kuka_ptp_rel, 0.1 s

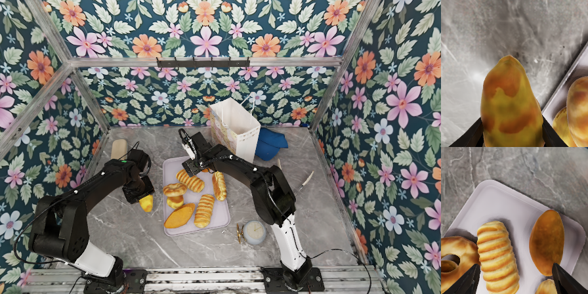R joints 41 122 101 -33 0 1, 420 52 113, 44 37 -82, 63 -78 -1, 79. L joints -11 90 60 -53 -1 -43, 291 254 75, 12 1 -99, 52 -85 5, 50. Camera -124 -52 893, 63 -1 -77, -1 -100 0

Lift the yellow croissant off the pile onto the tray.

R: PTP_REL {A1 0.22, A2 2.00, A3 3.23, A4 -1.83, A5 -0.62, A6 -0.51}
R: GRIP(78.3)
L: PTP_REL {A1 -0.02, A2 0.46, A3 -0.66, A4 0.98, A5 -0.07, A6 0.00}
L: GRIP(43.8)
